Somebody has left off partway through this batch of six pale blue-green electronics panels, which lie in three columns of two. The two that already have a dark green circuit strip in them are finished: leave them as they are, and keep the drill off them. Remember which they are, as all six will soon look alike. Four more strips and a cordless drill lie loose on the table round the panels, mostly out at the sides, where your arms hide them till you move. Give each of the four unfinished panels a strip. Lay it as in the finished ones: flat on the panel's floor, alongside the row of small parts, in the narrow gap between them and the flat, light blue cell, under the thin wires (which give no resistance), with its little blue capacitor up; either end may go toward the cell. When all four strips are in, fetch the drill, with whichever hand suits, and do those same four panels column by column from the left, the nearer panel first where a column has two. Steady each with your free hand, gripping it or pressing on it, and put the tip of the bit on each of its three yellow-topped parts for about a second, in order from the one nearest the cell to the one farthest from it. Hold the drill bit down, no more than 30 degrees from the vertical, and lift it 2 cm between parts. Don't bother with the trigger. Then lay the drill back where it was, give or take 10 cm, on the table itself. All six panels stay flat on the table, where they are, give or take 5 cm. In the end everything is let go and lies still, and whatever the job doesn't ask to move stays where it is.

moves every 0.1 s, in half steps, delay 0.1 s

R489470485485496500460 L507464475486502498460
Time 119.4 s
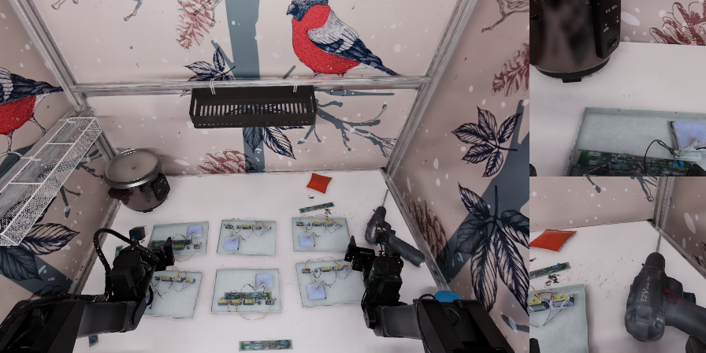C545 R580675355520524595598499479090 L413677356487532594599501513090

R479440470472492503460 L511426449469506498460
R469408459464490505475 L516390430460508496475
R463420453451486506495 L521402419443510496495
R460472440428486506500 L524462401419512495500
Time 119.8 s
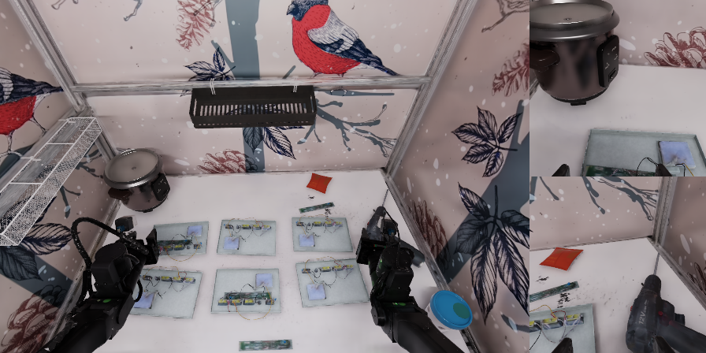C545 R577652352517524595598499482047 L414650351489529595599500512046

R461500428416484507500 L525490387406514496500
R461494421418484505500 L528480377406514496500
R462474418426486507500 L528452369415514494500
R460462415430486507500 L528444369419514495500
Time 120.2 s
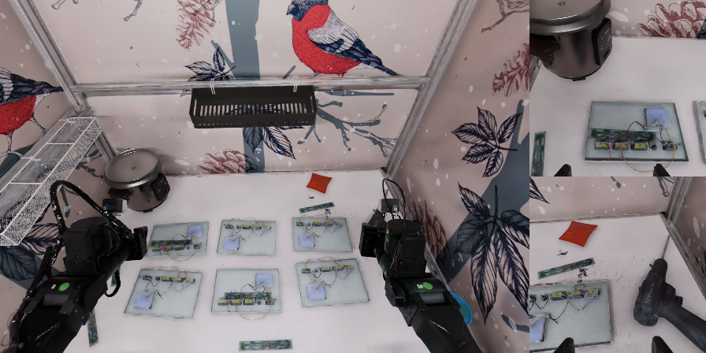C545 R572642346510552585599497491047 L417636340494558581600501507046

R460460415432486507500 L526454370419514495500
R470476424441490505500 L519492395435510497500
R478492432451492504500 L513522419451508499500
R484504442460496504500 L508542438465506499500
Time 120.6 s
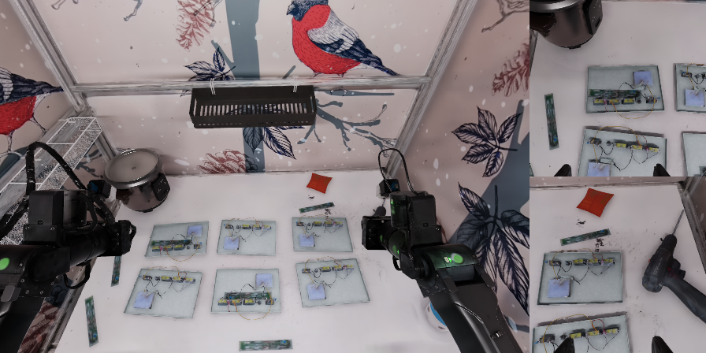C545 R567632339504571570600497497047 L420627329498577563600500503046

R487502453470496505500 L506526460477504500500
R486492465478496505500 L506512477488504499500
R489488472484496504500 L504506485492504500500
R488486476487496503500 L504500491
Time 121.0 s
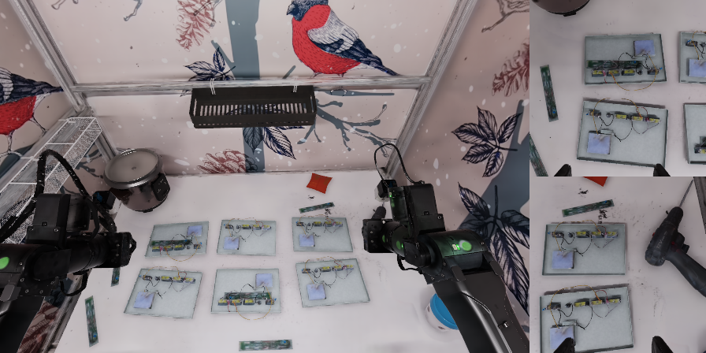C545 R566631335502579561600498499047 L420630324499583556600500502046

R487486478489498503500 L503496497
R487484480489498503500 L502496501
R490488483493498504500
R493492488495498503500
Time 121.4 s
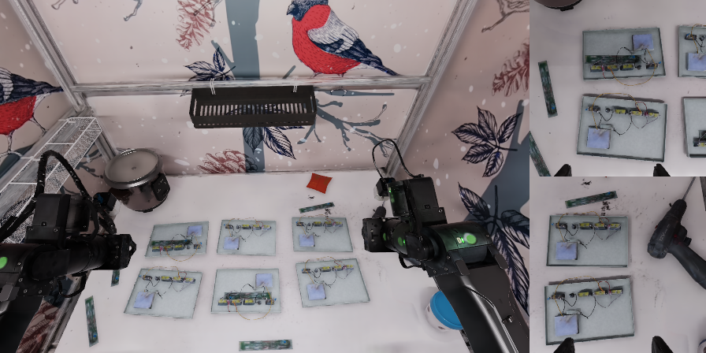C545 R565629333502582558600498500047 L420630323500583555600500501046

R495496488
R494494490
R494494492
R495492495
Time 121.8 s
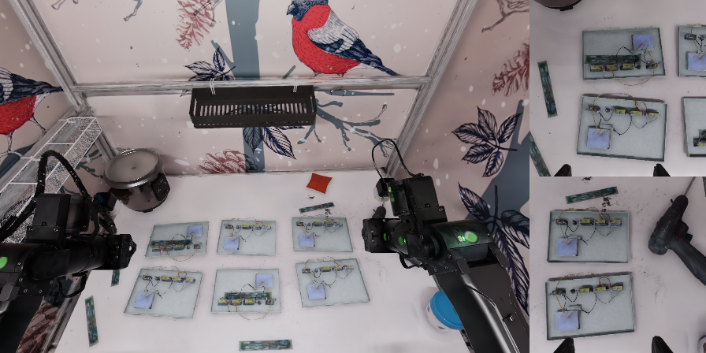C545 R565630332501583556600498500047 L420630323500583555600500501046

R495492497
R497494497
R497498497
hold
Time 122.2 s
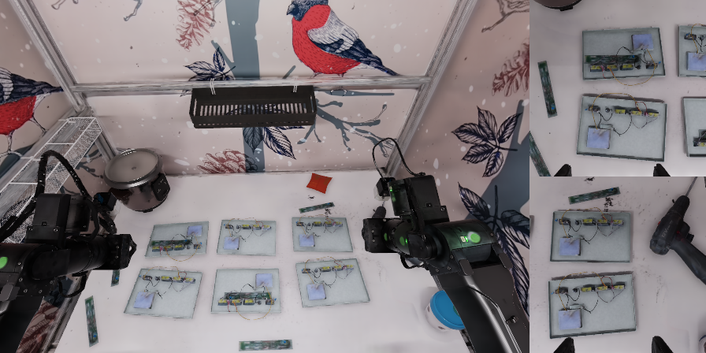C545 R564629332500582557600499501047 L420630323500583555600500501046

hold
hold
hold
R486512492498490499500 L482520512504496501500
R470526482499478498500 L463542523506494502500
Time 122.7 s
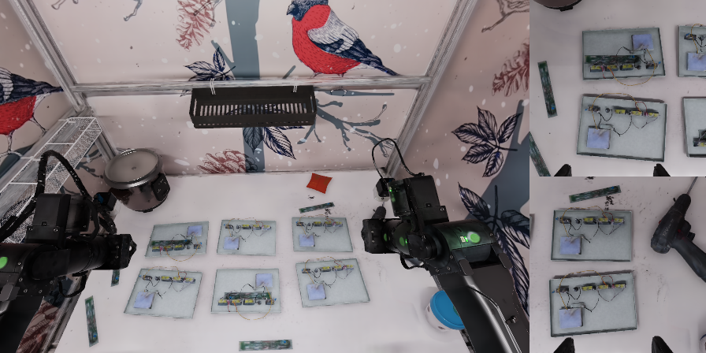C545 R564629332500583556600499501047 L420630324500583556600500500046

R460538473497470497500 L451560529506492502500
R456544470497464495500 L446566531506490502500
R455540474499462496500 L449560538510494501500
R456540478501462496500 L449556538512494501500
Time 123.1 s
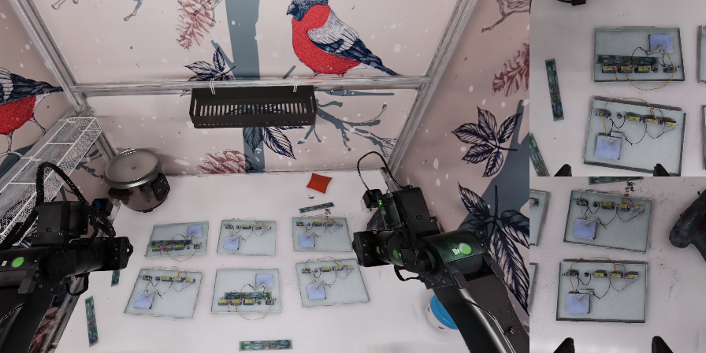C545 R557635326492585553599499517047 L412641328496583555600501507046

R456542478501460496500 L448554540514494502500
R454542478501460496500 L448556540514494502500
R454540478501460496500 L448558540514494502500
R452540477501460496500 L446560542512494501500
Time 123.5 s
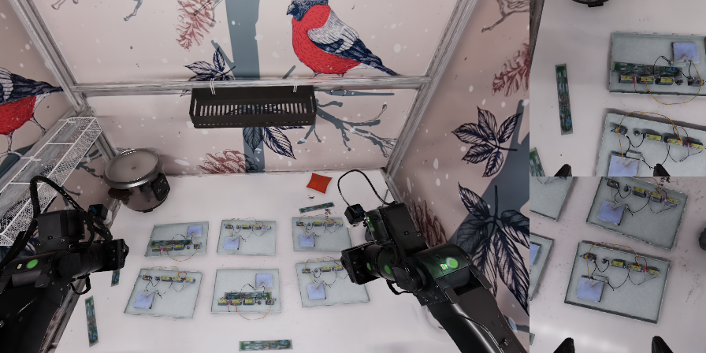C545 R550642321483586548593498536047 L404651333492581559599500512046

R452540477503460497500 L445562544512494501500
R452540477503462497500 L446558542512494501500
R454542478503462497500 L446560540512492503500
R454542478501460496500 L444560539514492504500
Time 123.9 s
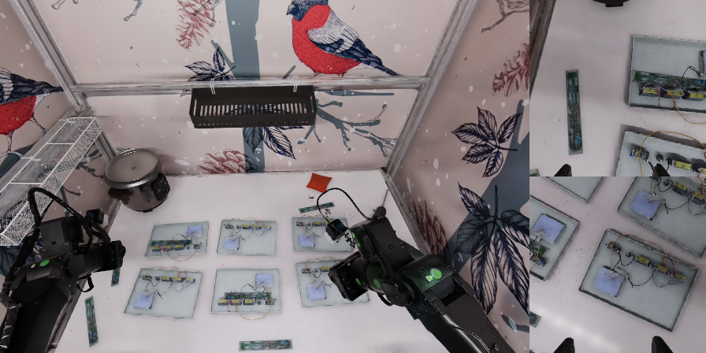C545 R543648317476587543585497553047 L396661338490579560599500517046

R454542478501462498500 L444558539514492504500
R453542475501460498500 L442560539514492504500
R451544475501460498500 L442558539514492504500
R453542475501462498500 L443556537514492504500
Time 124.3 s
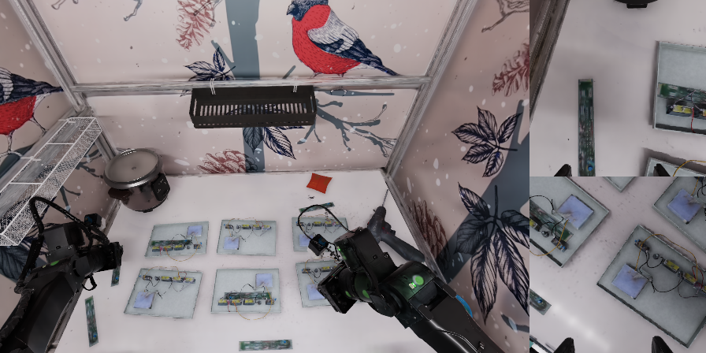C545 R536655312470588536573497568047 L387672344486577562598500521046

R451544473501460498500 L445560535514492504500
R449548472501458498500 L448564534514492504500
R455546476501462498500 L456558528512492503500
R449550472499458498500 L468560521510494503500
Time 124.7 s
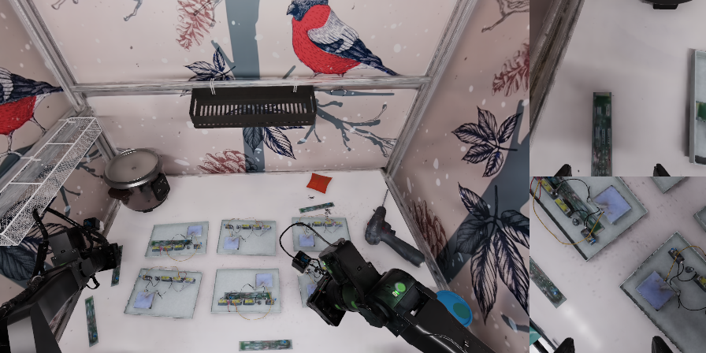C545 R529661307465589529558496581047 L380683349483575564597500525046

R442554468499454498500 L479562515510496503500
R453546473499462498500 L488550507508498500500
R452550471499460498500 L491530502506498500500
R448550470498458499500 L492506500506498500500
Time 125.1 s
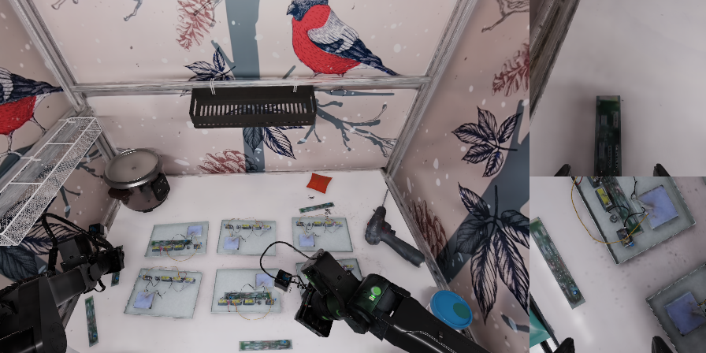C545 R521667303462590521542497591047 L378691351483574565597500526046

R457546474498462499500 L492500498
R454550469499460498500 L494506492
R448552468498456499500 L496508491
R456546470498462499500 L497510489
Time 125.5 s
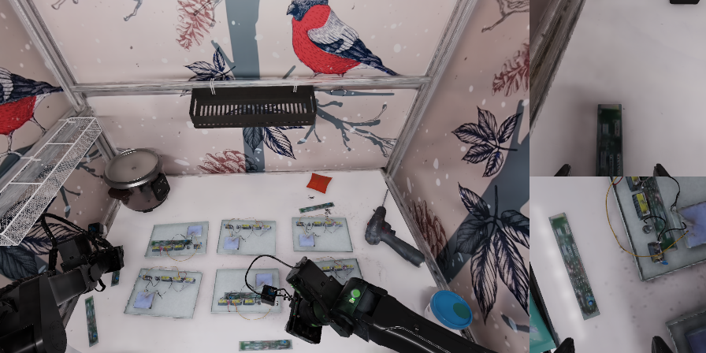C545 R513673298460591511523498597047 L377690352482572567597501526046

R462552471496464499500 L499510489
R464550472498464499500 L502510492
R462552470498464499500 L501506496
R475542477498472499500 L501504498
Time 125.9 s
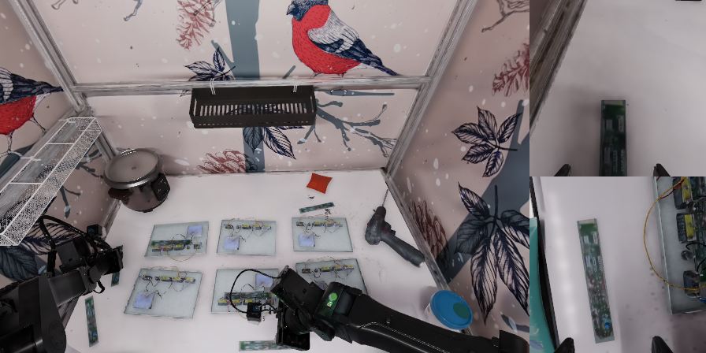C545 R507681294461592503506499600047 L377691351482572567597500526046

R488538484499482502500
R496538491499488502500 L501504498
R503544490498490499500
R503542490498492499500
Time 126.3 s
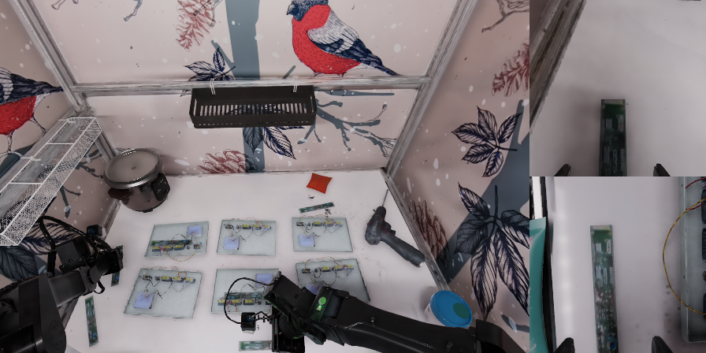C545 R505685293460592501501499600047 L377691351482572567596500526046

R502536492498492499500
R502532492498492499500
R502532492498492499500
R504532491498494499500
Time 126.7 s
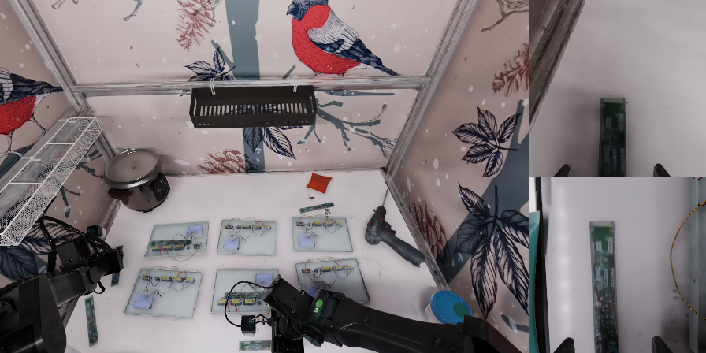C545 R505688293460592501499499600047 L377691351482572567596499526046

R506530491496494499500
R506524491496494499500
R506520491496494499500
R508518492
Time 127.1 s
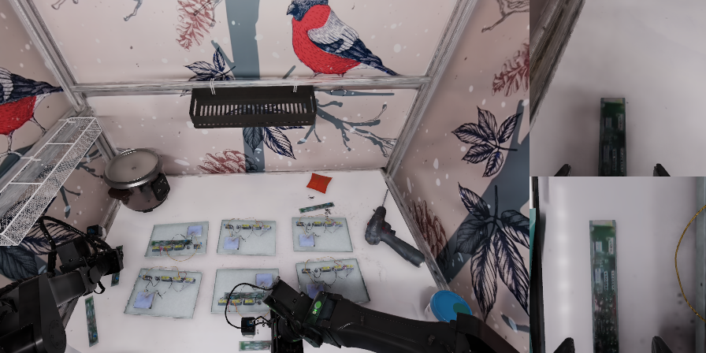C545 R505690293459591501498499600047 L377691351482572567596499526046

R508518492
R510518492
R511518490
R510514492
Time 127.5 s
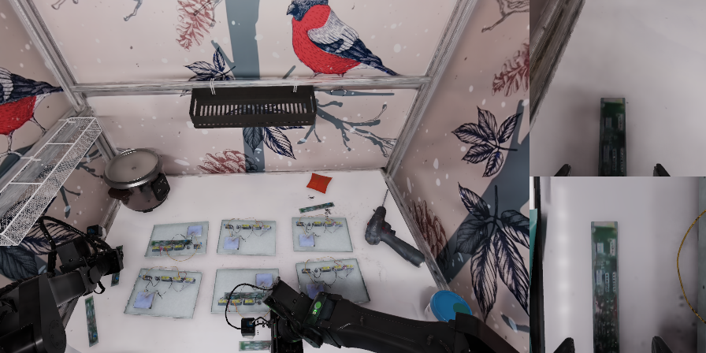C545 R505691292460592499497499600047 L377691351482572567596499526046

R505508495
hold
hold
hold
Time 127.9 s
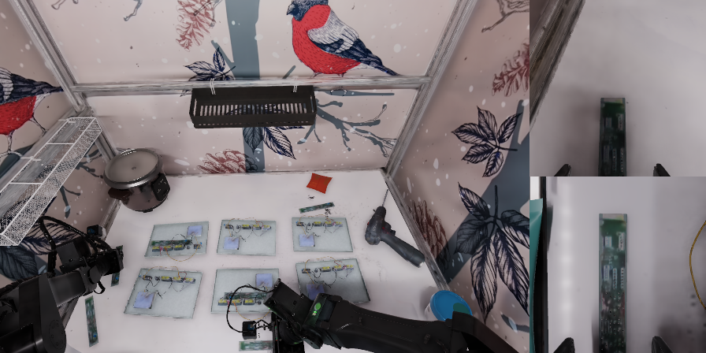C545 R505692291460592498495500600047 L377691351482572567596499526046

hold
R510514501 L497514512
R517526498 L493526519
R521532499 L492532525
R512520503 L490512524
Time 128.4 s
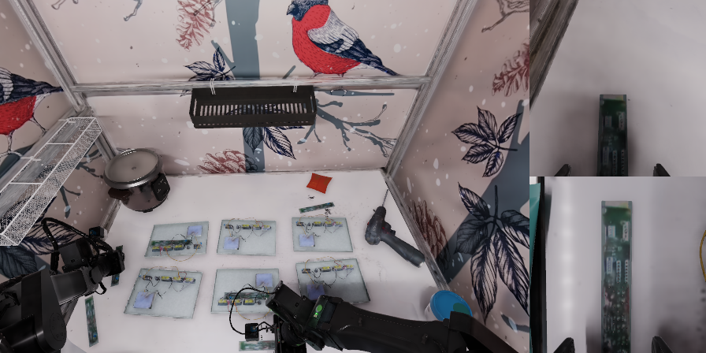C545 R508696290462592497496501600047 L377697351483575564596498527046

R500514506 L488498524507498506500
R496514507 L491498520507498506500
R497516505 L491504518505498505500
R498516506 L494508515
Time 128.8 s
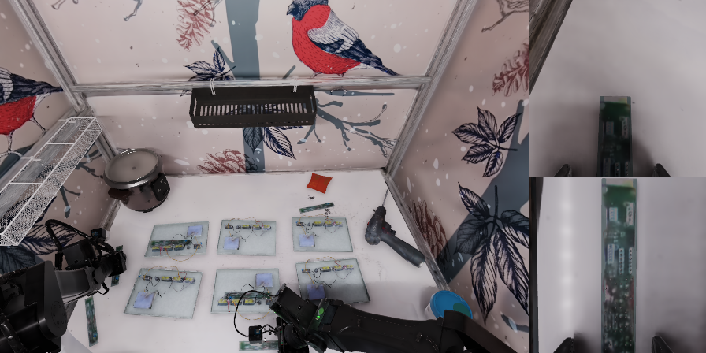C545 R509699290461592497495501600046 L376698353482573567596499527046

R497516505 L497514510
R501522502 L500520506
R504526501 L502524501
R508526500 L505524497494500498500
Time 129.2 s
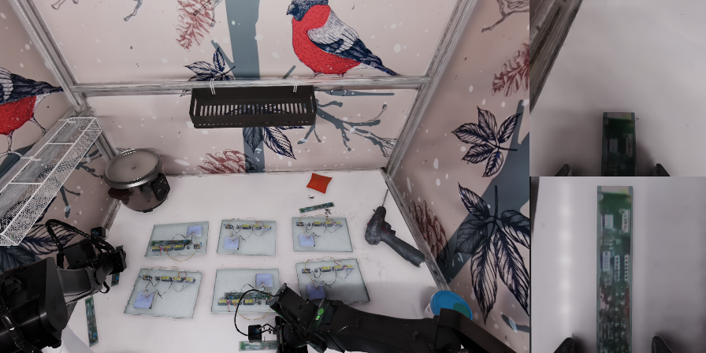C545 R508699291458591498495500600046 L375698355481569569596500527046

R500500500500500500500 L500500500500500500500
L500500500
hold
hold
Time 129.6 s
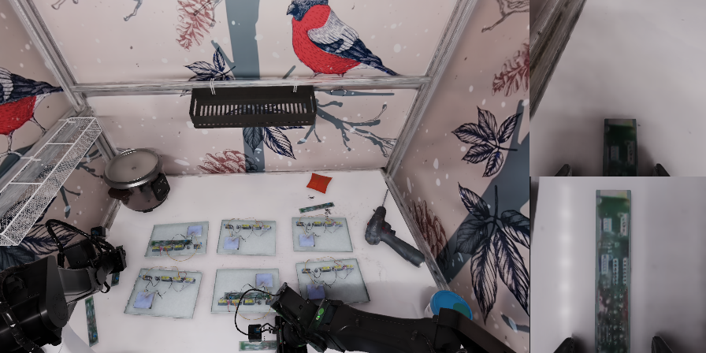C545 R507699291457590498495500600046 L374698356480569570596500527046

hold
hold
hold
hold
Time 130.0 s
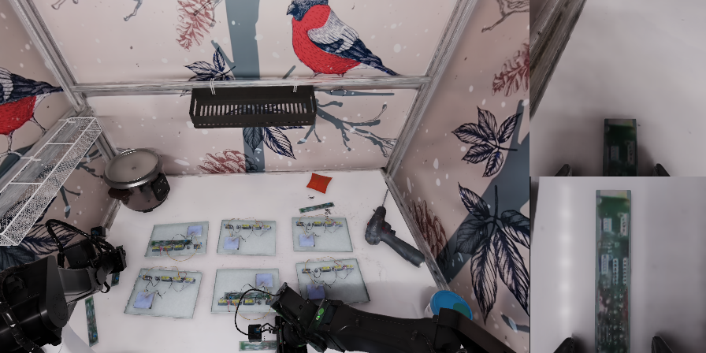C545 R507699291457590498495500600046 L374698356480569570596500527046

hold
hold
hold
hold
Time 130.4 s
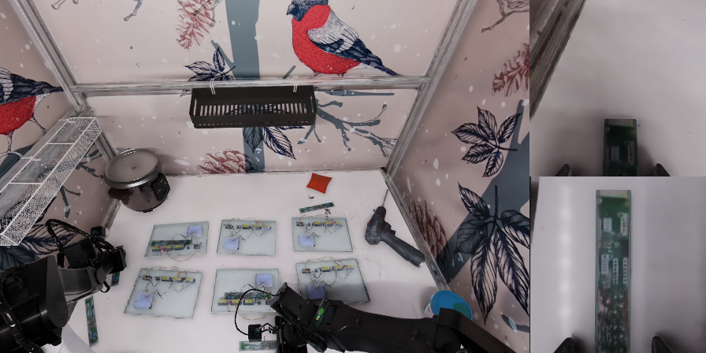C545 R507699291457590498495500600046 L374698356481569570596500527046

hold
hold
hold
hold
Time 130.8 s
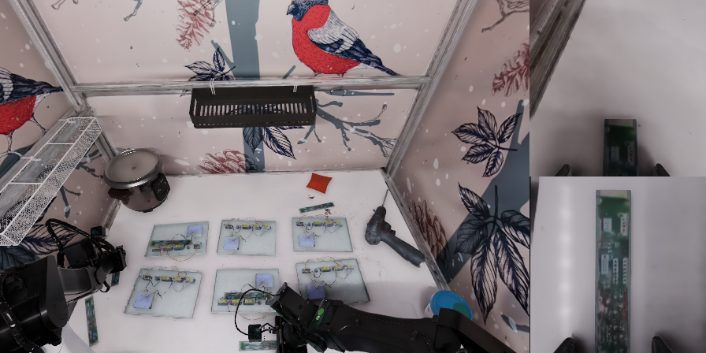C545 R507699291457590498495500600046 L374698356481569569596500527046

hold
hold
hold
R499500502500500500460 L501500498502500501460
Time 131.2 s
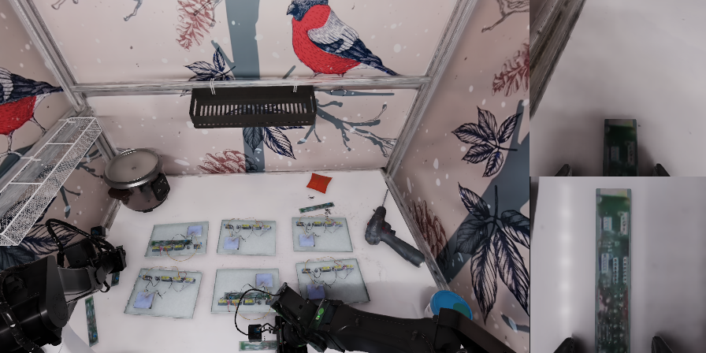C545 R507699291458590498495500600046 L374698356481569569596500527046

R499500502500500500460 L501500498502500501460
R500502500500500500475 L504502499502502501475
R498504499500500500480 L504502499502502501480
R498502499500500500480 L504500499502502501480
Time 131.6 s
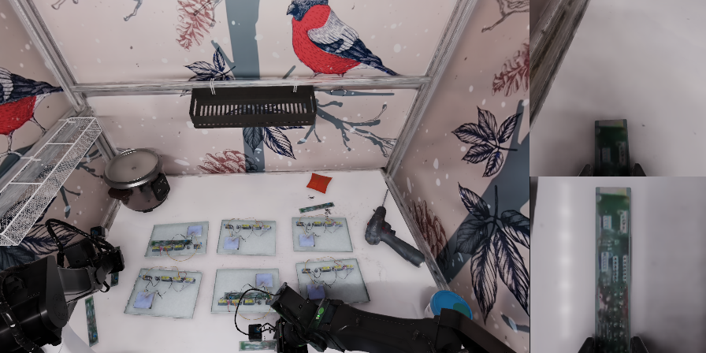C545 R508699291458591498495500600021 L374698355479569569596501528021

R498502499499500502480 L504500499502502501480
R498500499 L504498501
R498498499 L504496501
L504496501
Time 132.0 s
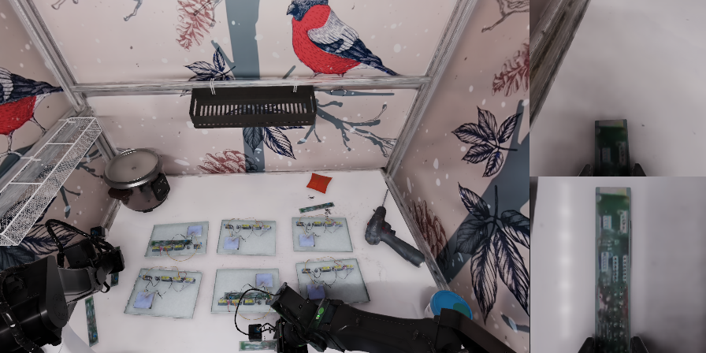C545 R508699291458591498495500600021 L374698355479569569596501528021

L504496501
L504496501
L502496501
L504496501
L502496501
L502496501
L502496501
L501496502
L499496502
L499496504
